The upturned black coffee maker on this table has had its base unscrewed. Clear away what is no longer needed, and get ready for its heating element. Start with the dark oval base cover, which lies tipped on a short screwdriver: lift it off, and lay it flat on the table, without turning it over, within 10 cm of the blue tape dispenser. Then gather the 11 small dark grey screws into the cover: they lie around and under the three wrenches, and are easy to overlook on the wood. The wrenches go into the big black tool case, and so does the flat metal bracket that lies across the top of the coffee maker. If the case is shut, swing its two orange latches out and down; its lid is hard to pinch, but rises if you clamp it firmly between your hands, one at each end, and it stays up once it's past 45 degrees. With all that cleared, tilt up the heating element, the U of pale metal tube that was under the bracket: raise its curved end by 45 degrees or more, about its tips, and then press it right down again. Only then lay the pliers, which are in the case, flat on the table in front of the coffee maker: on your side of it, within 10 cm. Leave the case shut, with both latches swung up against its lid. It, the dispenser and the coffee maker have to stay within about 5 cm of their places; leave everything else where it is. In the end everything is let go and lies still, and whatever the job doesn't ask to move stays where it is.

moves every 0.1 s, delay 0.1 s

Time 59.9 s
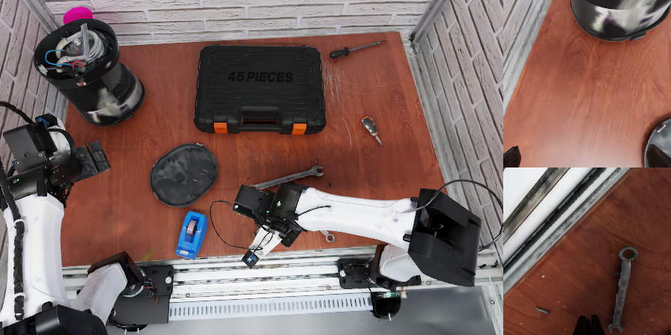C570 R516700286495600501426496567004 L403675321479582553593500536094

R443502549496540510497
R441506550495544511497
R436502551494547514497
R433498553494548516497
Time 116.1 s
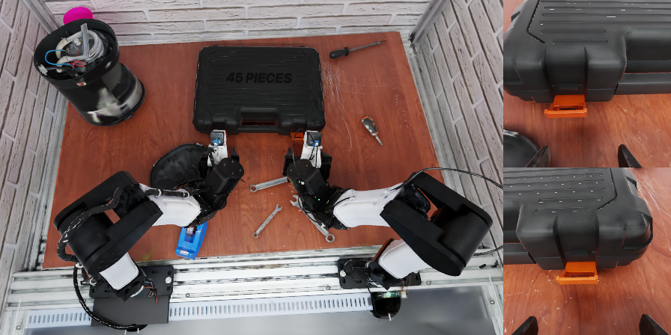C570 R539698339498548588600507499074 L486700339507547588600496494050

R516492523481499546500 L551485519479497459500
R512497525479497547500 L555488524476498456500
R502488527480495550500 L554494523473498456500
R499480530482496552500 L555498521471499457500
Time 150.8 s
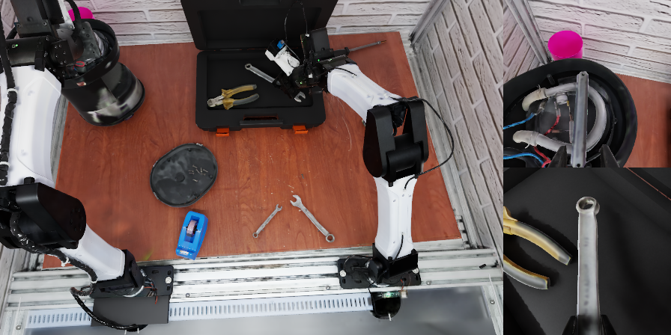C570 R522697393446574540564505577016 L408641380477564573596502528024

R494505521510504501490
R495504517509503501490
R496507514508503500490
R496507512507502500490
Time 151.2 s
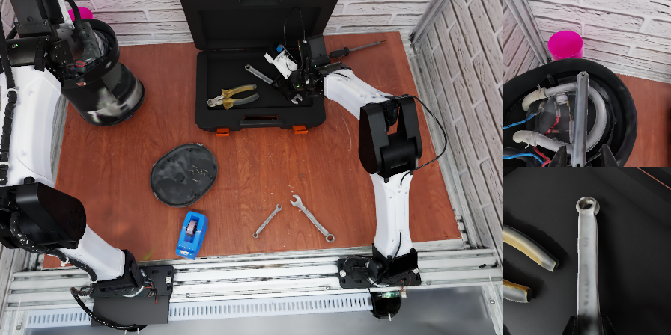C570 R521703396446573542566505575016 L408641380477564573596502528024

R496506512507502499490
R496502512507502499490
R496501511506502499490
R497502510505502499490
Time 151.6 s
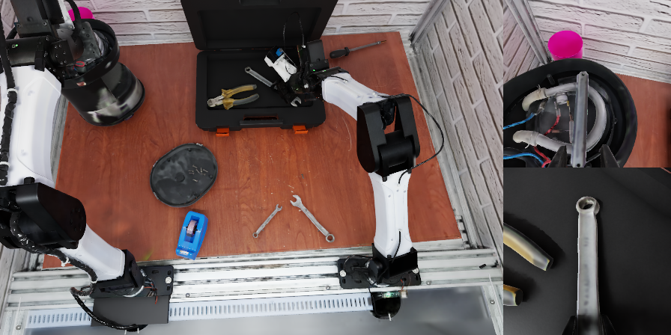C570 R521706396446572543566505575016 L408641380477564573596502528024

R497503509505502499490
R497502508504502499490
R498502507504502499490
R497502507504502499490
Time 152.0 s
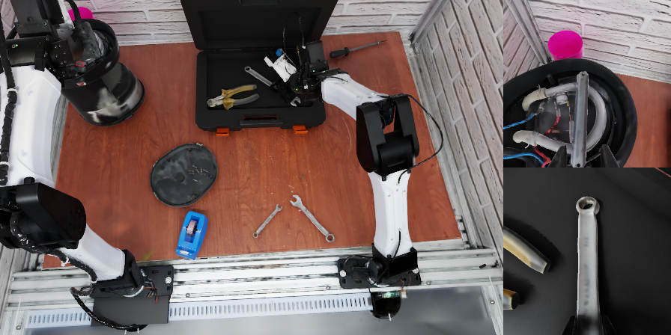C570 R521706397445571544566504575016 L408641380477564573596502528024

R497502507503502499490
R498502506503502498490
R498501505503502498490
R499501504502502498490
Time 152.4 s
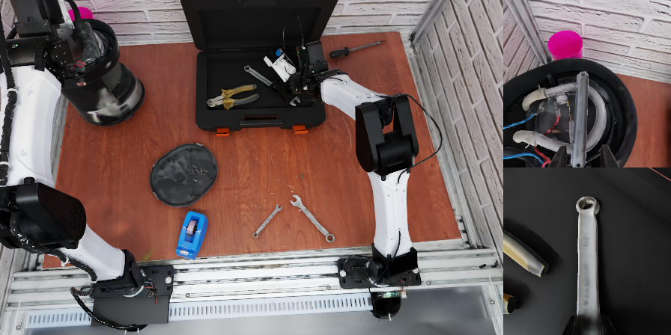C570 R520706397445570546566503575016 L408641380477564573596502528024

R500501503
hold
hold
hold
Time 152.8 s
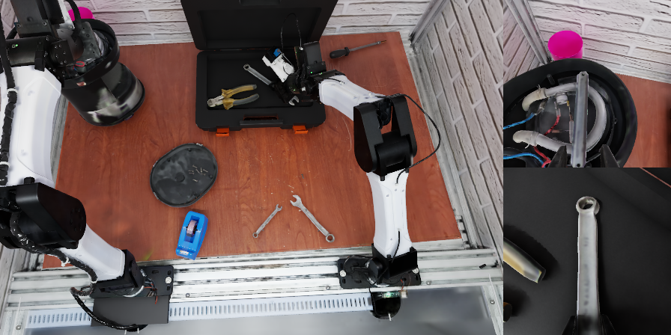C570 R520707398447570547567501574016 L408641380477564573596502528024

hold
R501500500499500500516
R501500500499500500516
R500500500499500500514
R499496501
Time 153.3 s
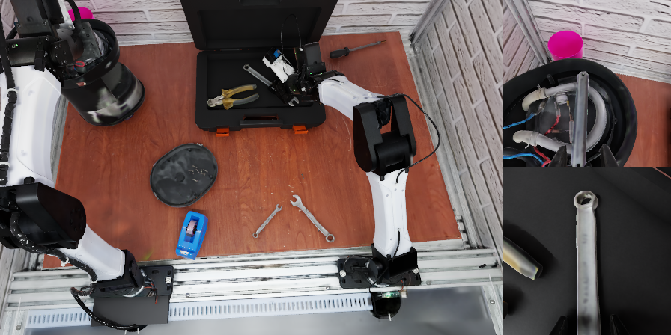C570 R520708398448571547567501574031 L408641380477564573596502528024

R499496501
R499496501
R499496501
R499496501
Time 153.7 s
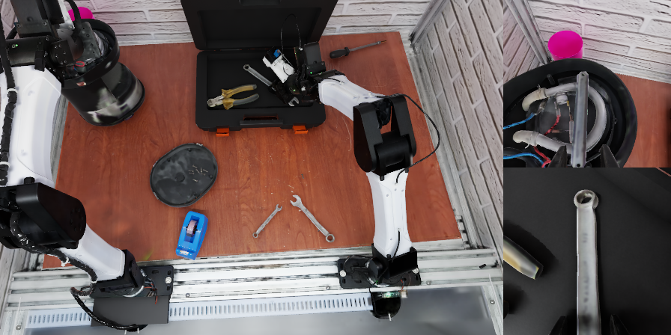C570 R520708398448572547567501574031 L408641380477564573596502528024

R500483498
R500470495500500500500
R502447485
R503423476502501500500
R507424455505502500500
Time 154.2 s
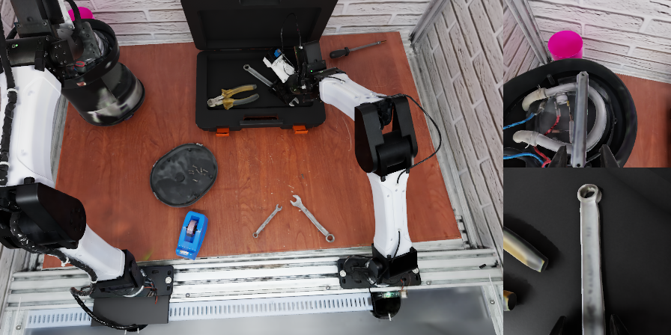C570 R521705396449574544568503574031 L408641380477564573596502528024

R510442435506503500500
R514476416501504498500
R516496415498505496500
R518501418498506496500
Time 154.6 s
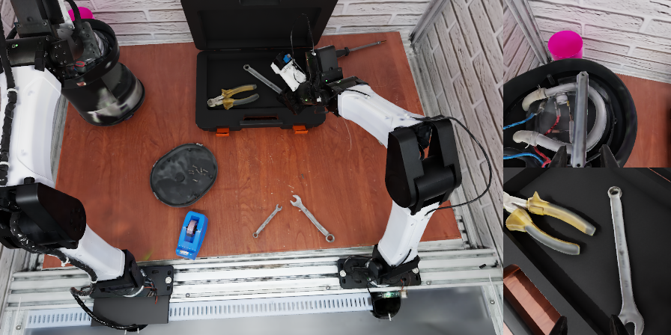C570 R526690374451575545569502572031 L408641380477564573596502528024

R519496420500506496500
R519493421501507496500
R519494420501507496500
R521499418499508495500
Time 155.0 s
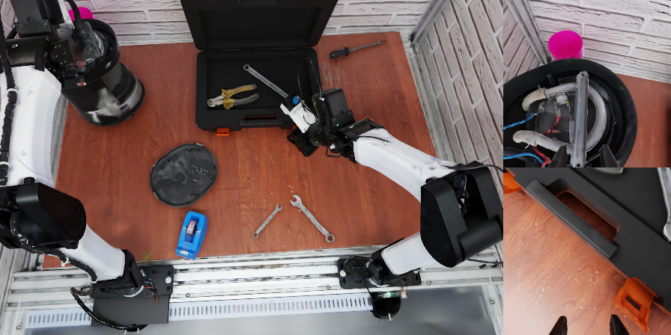C570 R532692345458580542572502569031 L408641380477564573596502528024

R525505415497508494500
R528509414496509493500
R530511414496509492500
R527515419497509494500
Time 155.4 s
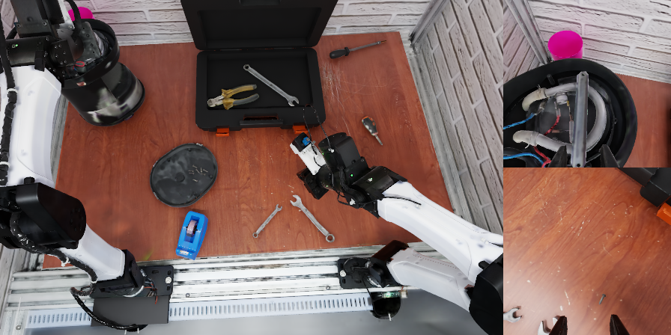C570 R537692318462582543574499567031 L408641380477564573596502528024

R524519424497509497500
R521529449497509498500
R517536472496509498500
R515528493498509498500
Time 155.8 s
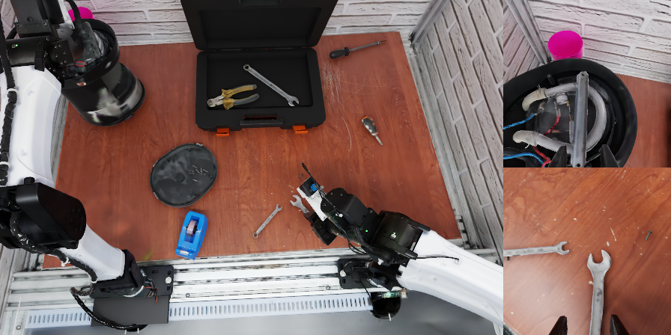C570 R540695294462583541574500567031 L408641380477564573596502528024

R509516499500506499500
R501502503503503502500
R499500504503502502500
R500500503503501502500
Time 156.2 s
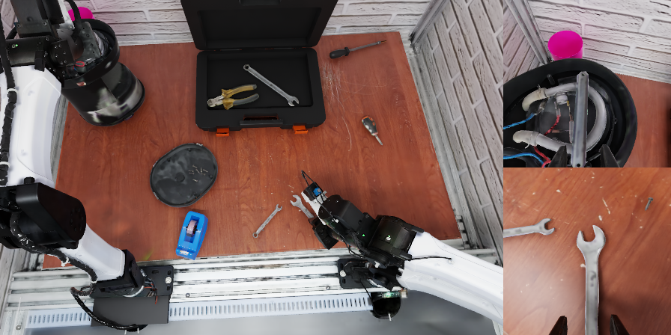C570 R544701293468586540578500563031 L408641380477564573596502528024

R500500503503501502500
R501501502503501501500
R502502501
hold
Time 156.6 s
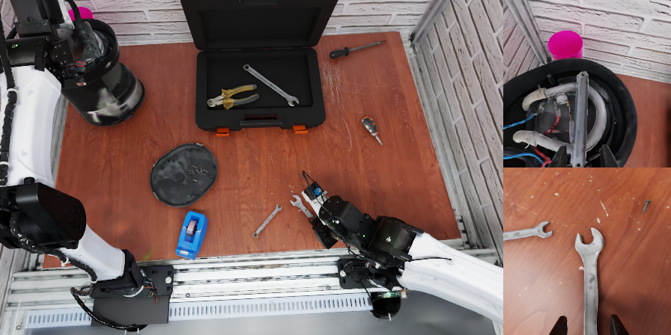C570 R544701294467585542578500562031 L408641380477564573596502528024

hold
hold
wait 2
R497506503500501501500
R494512507501501502500
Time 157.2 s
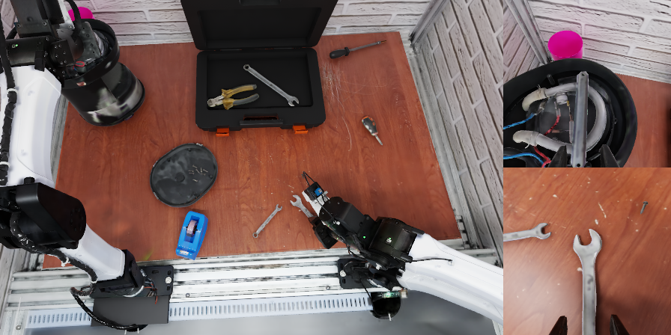C570 R544701294467584543579499562031 L408641380477564573596502528024

R495516507501502502500
R497517505
R497512505
R497509505501501502500
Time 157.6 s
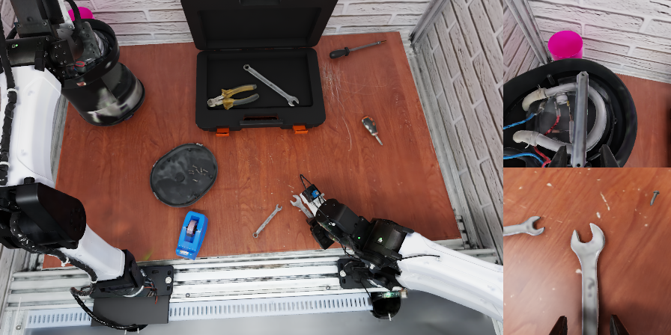C570 R543707294468584543579499561031 L408641380477564573596502528024

R497506504
R498506503
R499505502
R501505501
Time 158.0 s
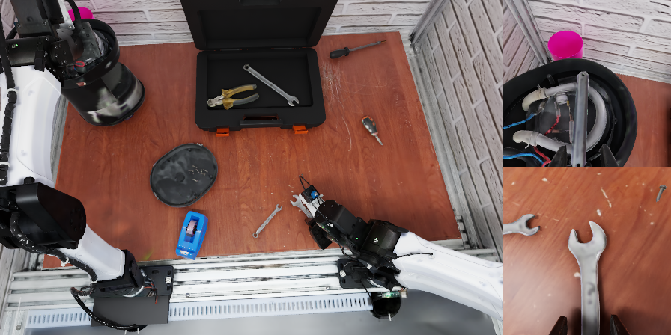C570 R543710295467584543579499561031 L408641380477564573596502528024

R500503501
R500502501
hold
hold
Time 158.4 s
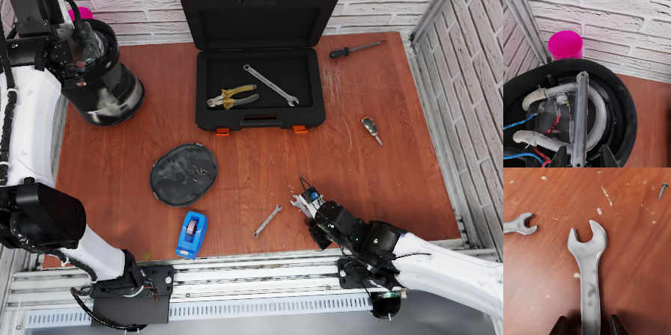C570 R543711295466583544579500561031 L408641380477564573596502528024

hold
hold
hold
hold
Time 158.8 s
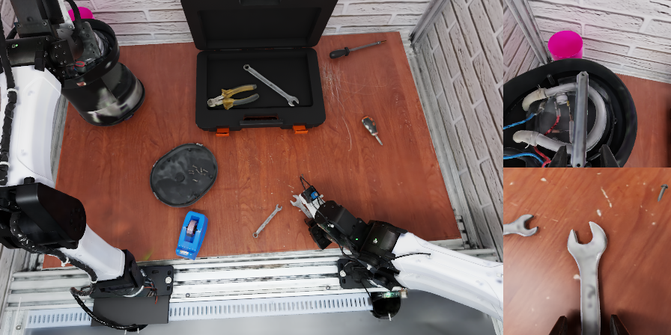C570 R543711295467583544579500561031 L408641380477564573596502528024

hold
hold
R500500499499500499468
R500500499499500499468
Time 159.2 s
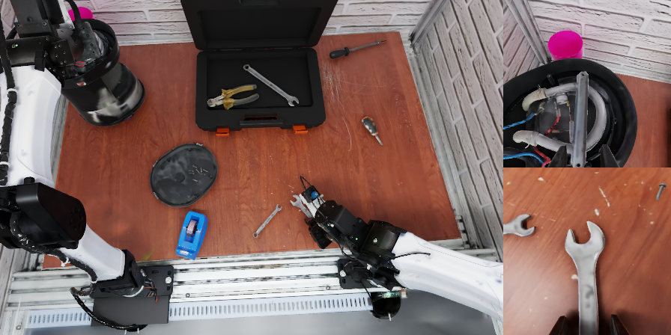C570 R543711295467584544580500560022 L408641380477564573596502528024

R500500500499500500487
R500500499499500500487
R500500499499500500487
hold
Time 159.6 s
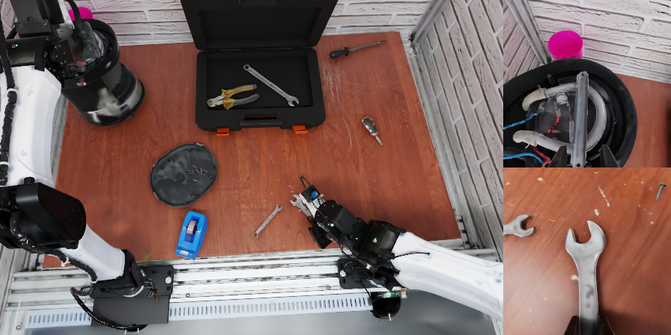C570 R543711295467584544580500560014 L408641380477564573596502528024

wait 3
R503488497498500497490
R507477494497500496490
R502451500498499498490
R495429507501498503490
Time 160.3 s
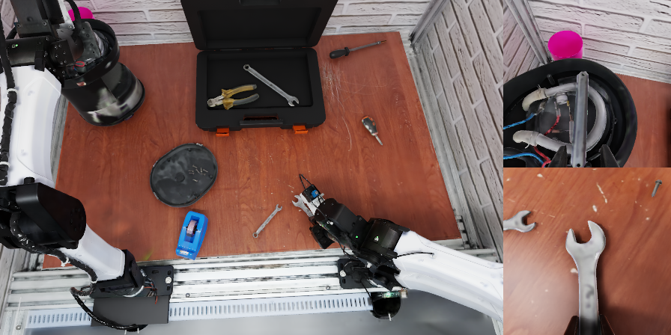C570 R544708294469586542580499560014 L408641380477564573596502528024

R489431536504497504490
R487444559507495503490
R490472576507493498490
R486485582508489496490
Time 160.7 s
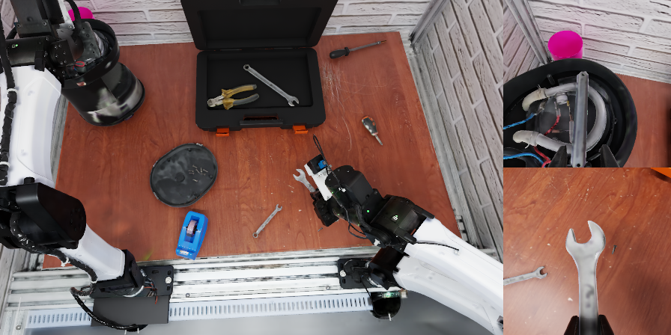C570 R542687308468583545583501556014 L408641380477564573596502528024

R482485587510487498490
R481478592514487499490
R480476594515487500490
R482479593514487499490
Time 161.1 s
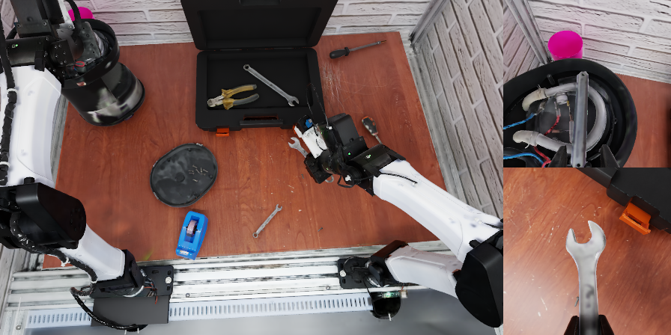C570 R540689333473586543580496560014 L408641380477564573596502528024

R484483591512488498490
R486485590511489497490
R487486587509490497490
R488487585508490497490
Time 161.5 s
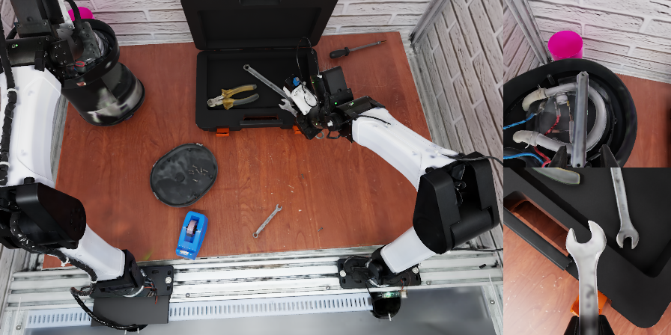C570 R535687361472584547575489565014 L408641380477564573596502528024

R489489583507491497490
R490492582506492496490
R491503571506493497490
R492514560506493498490
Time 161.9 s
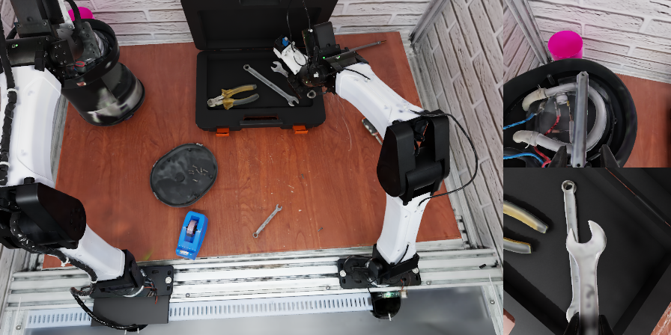C570 R531684391471581552572482567014 L408641380477564573596502528024

R495528536503495499490
R496534522503496499490
R496531511502496500490
R496525508504497501490
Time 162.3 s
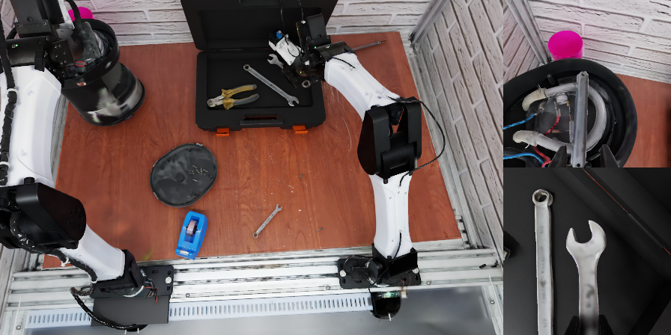C570 R530694401472581551569481569014 L408641380477564573596502528024

R496523506503497501490
R497523504502497500490
R497520505502497501490
R497517504503498501490
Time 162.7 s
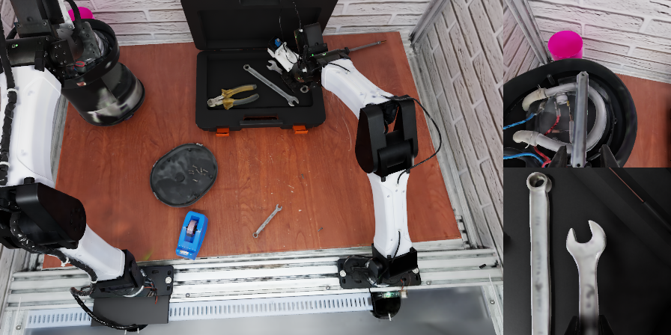C570 R530700401472582550569481570014 L408641380477564573596502528024

R497515504503498501490
R498513504503498501490
R497510505502498501490
R497510504502498500490
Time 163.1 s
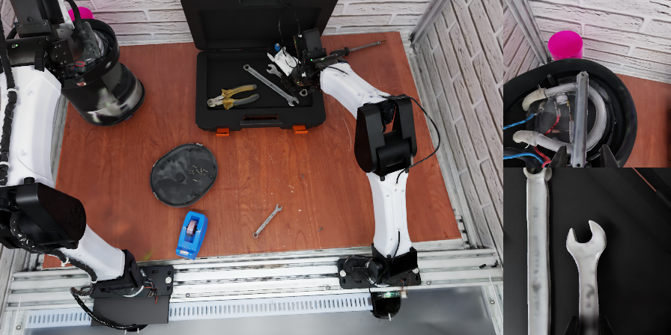C570 R530704401472582550569481570014 L408641380477564573596502528024

R497509504
R497506504502498501490
R498504504503498501490
R497504504503498501490
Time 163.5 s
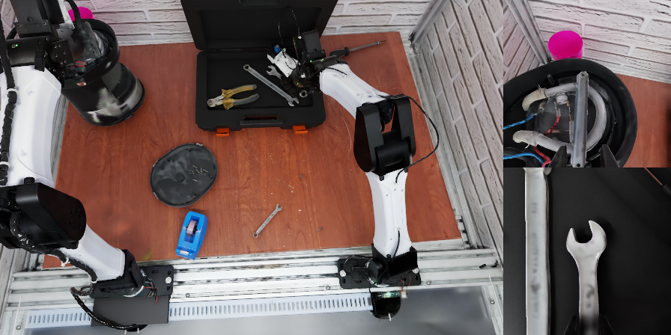C570 R530705401472582549569481570014 L408641380477564573596502528024

R497504504503498501490
R498503504502498501490
R498503503
R499503502
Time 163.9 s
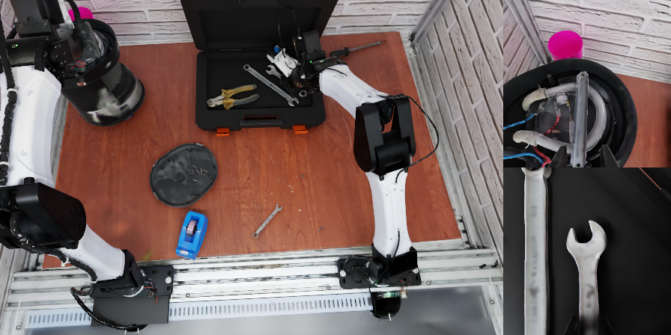C570 R530705401471581551568481570014 L408641380477564573596502528024

R500503501
hold
hold
hold
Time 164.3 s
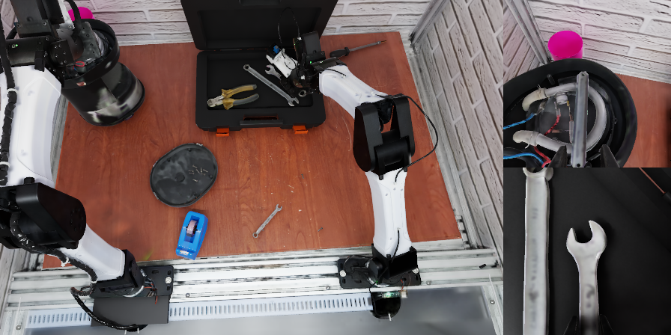C570 R529706402470581551568480571014 L408641380477564573596502528024

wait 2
R500501499500500499516
R500501499500500499516
R500501500500500500513
hold
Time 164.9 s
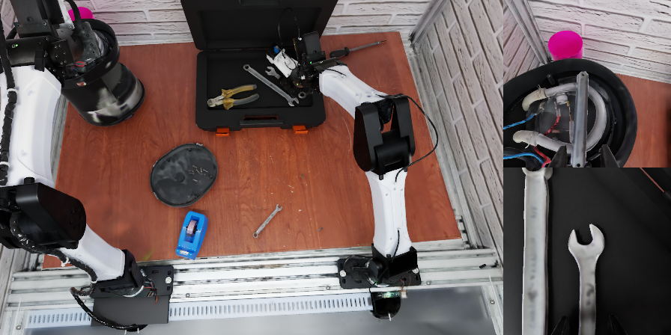C570 R530706402470581551568480571028 L408641380477564573596502528024

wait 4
R501490493498500499500
R502479487495500499500
R499457474493496498500
R496431464493491497500
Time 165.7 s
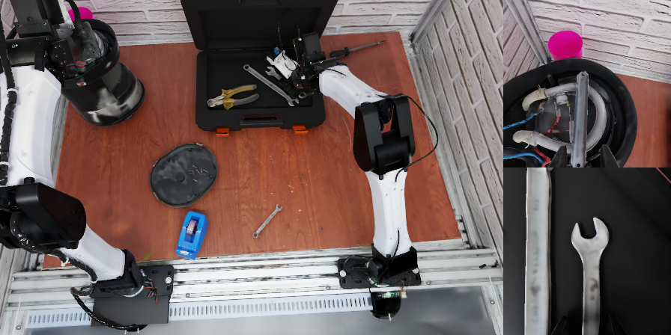C570 R530707400471583548567482572028 L408641380477564573596502528024

R489431442493481497500
R481438426493472498500
R475461407489462499500
R474485396484456498500
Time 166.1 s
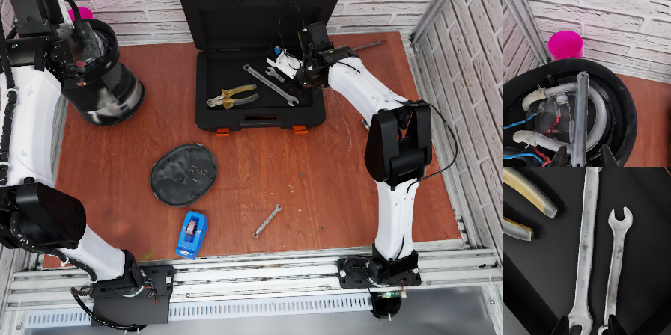C570 R530692385468587537554486583028 L408641380477564573596502528024

R476497394482451501500
R479497393483449504500
R479490395486448510500
R477484397488447516500
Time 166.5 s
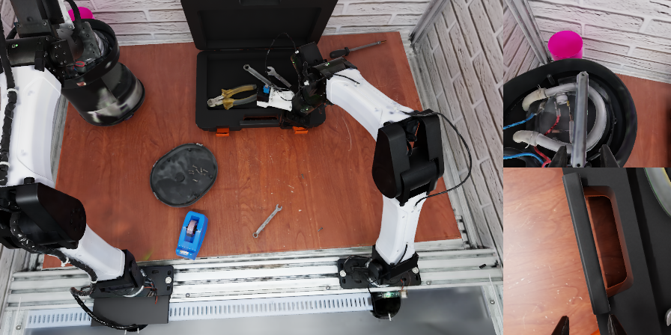C570 R524695356459591503512502599028 L408641380477564573596502528024

R476482398490449521500
R476483399491450525500
R477485399492455527500
R477485401494458529500
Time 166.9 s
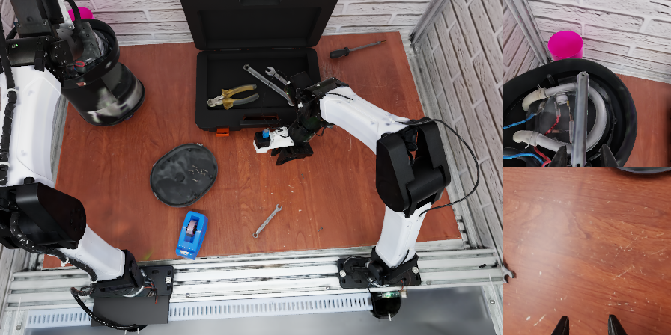C570 R519696327452583471463511592028 L408641380477564573596502528024

R478490406496465528500
R479495413497470527500
R486504440498481519500
R492511464498490512500
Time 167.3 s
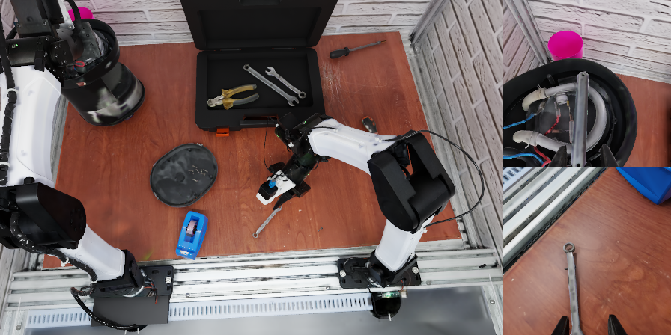C570 R516700298451569446431506572028 L408641380477564573596502528024

R495504486500497507500
R497498494499499505500
R498493496498500503500
R499492494496500502500
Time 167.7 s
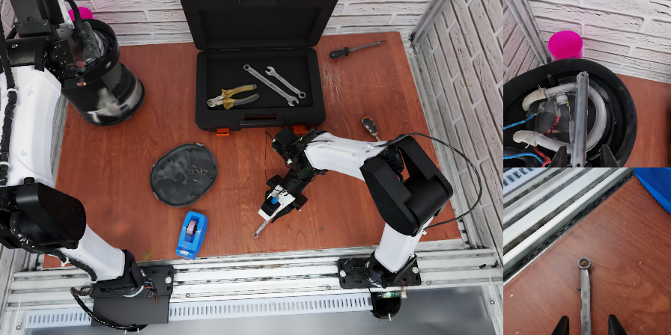C570 R515704293449566445426500568028 L408641380477564573596502528024

R500492492496500501500
R501492492495500500500
R502493492496500500500
R502494493496500499500
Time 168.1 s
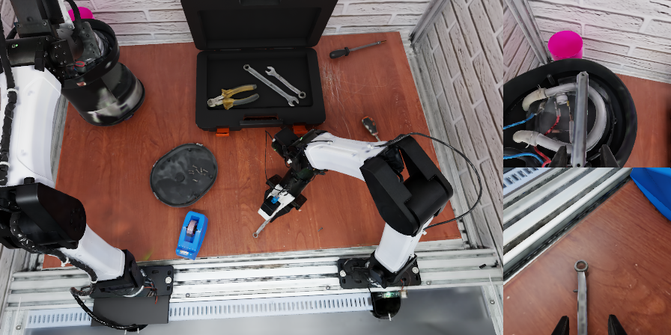C570 R514703293448565445426499568028 L408641380477564573596502528024

R502495495
R501496497
R500497499
R499498500
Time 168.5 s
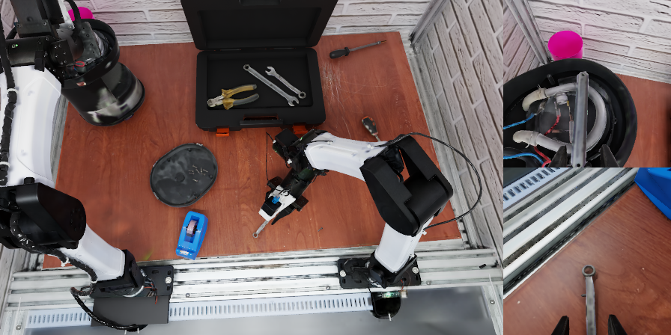C570 R515702292449564442427502568028 L408641380477564573596502528024

R499498501
R499498501
R499498501
hold
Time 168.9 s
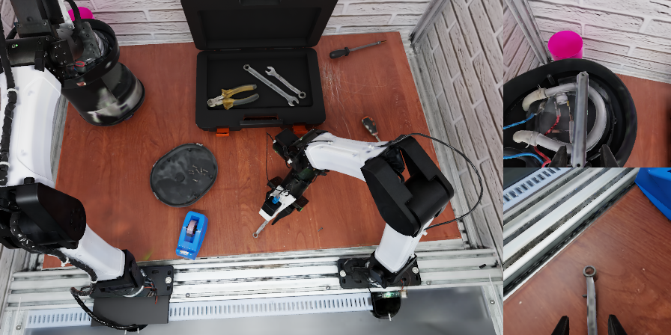C570 R515702292449564442427502568028 L408641380477564573596502528024

hold
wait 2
R498508503501500501495
R496515504502500501495
R496520504
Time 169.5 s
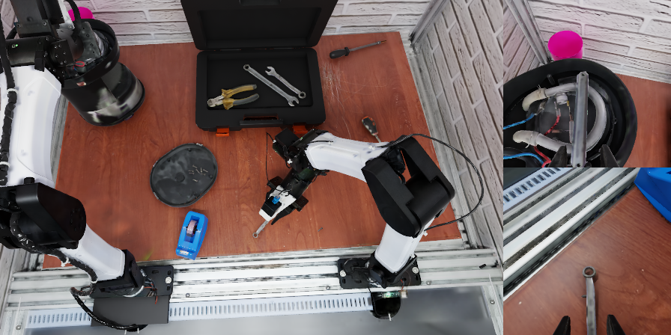C570 R515702292448564443426501568025 L408641380477564573596502528024

R498524502
R501525499
R502523498
R501519499
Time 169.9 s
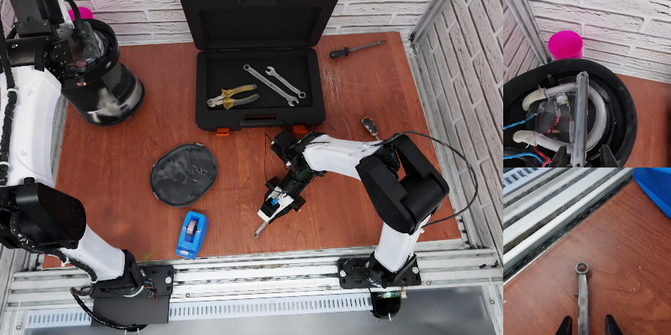C570 R514705293447564444426498567024 L408641380477564573596502528024

R501518499
R502516498498500498500
R503516497497500498500
R503514497497500498500
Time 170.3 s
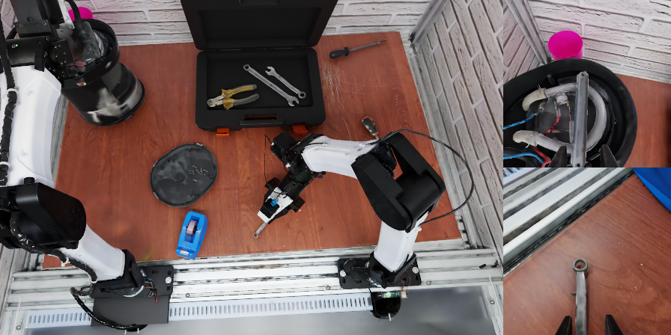C570 R513708293447564444426498567024 L408641380477564573596502528024

R503512497
R502511498
R502510498
R502510498
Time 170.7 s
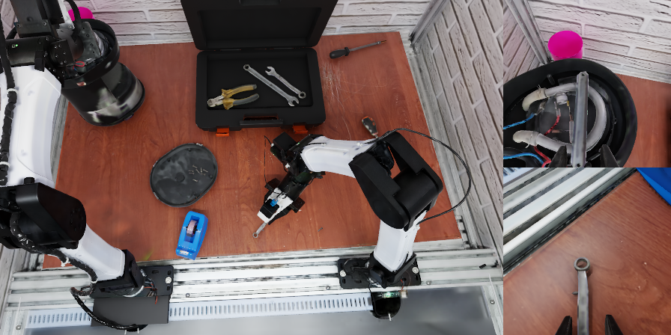C570 R514709293448564444426499567024 L408641380477564573596502528024

R502508498
R502505499
R501502500
hold
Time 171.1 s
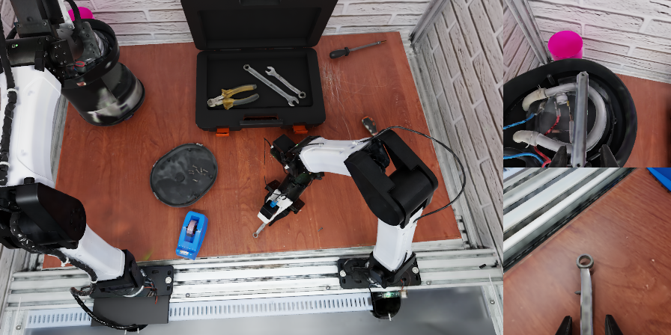C570 R514711292448564443426501567024 L408641380477564573596502528024

hold
R500500500500500500476
R500500500500500500476
R500500500500500500492
